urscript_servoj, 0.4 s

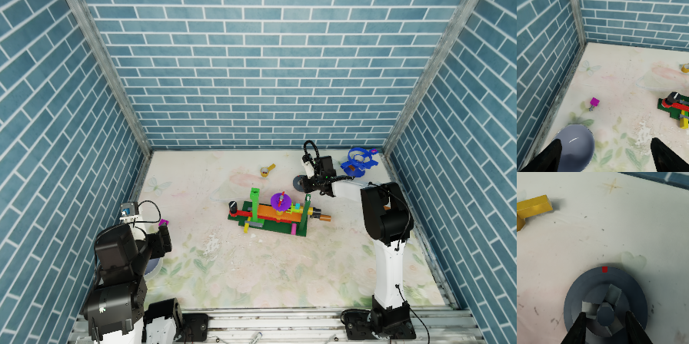R joints 14 126 82 -3 -5 -6, 536 -151 37, 63 26 -74, 38 -92 0, 35. L joints 13 28 54 -57 2 1, 185 343 292, 84 16 -52, 19 -98 0, 83. Camera -126 62 903, 64 -1 -77, -1 -100 1
servoj([0.2510, 2.2074, 1.4362, -0.0592, -0.0867, -0.1059]) # right
rq_move(160) # right
servoj([0.2255, 0.4916, 0.9414, -0.9950, 0.0275, 0.0167]) # left
rq_move(33) # left

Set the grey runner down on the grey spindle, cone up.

servoj([0.2597, 2.2176, 1.4756, -0.0593, -0.0700, -0.0981]) # right
rq_move(159) # right
rq_move(35) # left
